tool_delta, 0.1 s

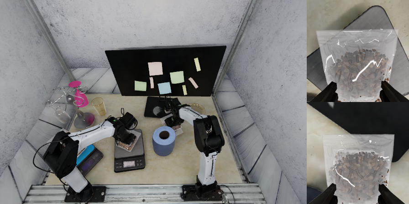R 122 841 538, -13 96 23, 88 0 47, 59. L -167 815 404, 8 98 17, 90 0 -43, 59. Camera 882, -1 75 66, 100 1 0

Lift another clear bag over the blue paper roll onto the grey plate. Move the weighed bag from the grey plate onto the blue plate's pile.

R498499474501495500460 L492496474502495493459
